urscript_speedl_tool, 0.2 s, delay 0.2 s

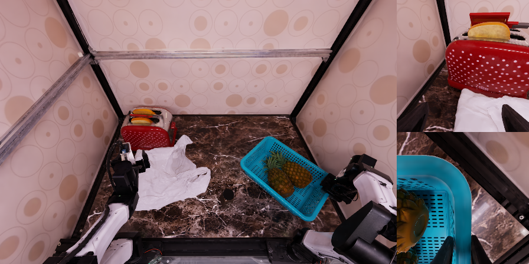R 546 700 252, 16 98 15, 67 0 -74, 19. L -290 624 390, -27 26 93, 96 6 27, 89. Camera 796, 0 77 64, 100 0 0

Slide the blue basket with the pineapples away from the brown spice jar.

speedl(in_tool([-0.002, -0.001, -0.001, 0.00, 0.00, 0.00]), a=5) # right
rq_move(255) # right
speedl(in_tool([0.000, 0.000, 0.000, 0.00, 0.00, 0.00]), a=5) # left
rq_move(0) # left
